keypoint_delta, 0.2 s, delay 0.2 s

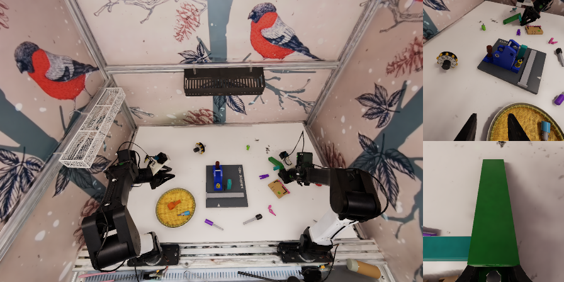R 364 869 487, -20 84 50, 93 0 37, 25. L -187 698 399, 76 52 39, 46 0 -89, 33. Camera 883, -1 77 64, 100 1 0

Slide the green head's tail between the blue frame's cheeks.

R500477499523499508477500489 L500500500502500496498500504
